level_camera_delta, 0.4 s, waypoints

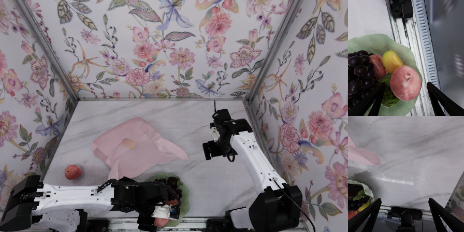R 190 713 382, -2 99 15, 98 -1 18, 92. L -51 789 158, 38 92 -9, -20 -2 -98, 82. Camera 884, 0 77 64, 100 -1 0

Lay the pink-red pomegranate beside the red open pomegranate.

R500500500500500500499 L505524501501498500501
